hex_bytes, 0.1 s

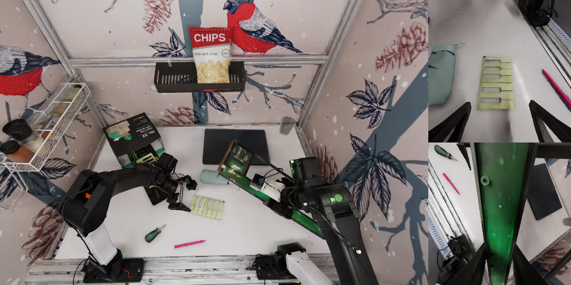R 175 618 292, -36 84 40, 44 -23 87, 36. L -98 808 375, 71 69 -17, -22 -2 -98, 89. Camera 874, 0 76 65, 100 0 0

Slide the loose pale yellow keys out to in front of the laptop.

88887C7D780C864879C608217F485D800800800000
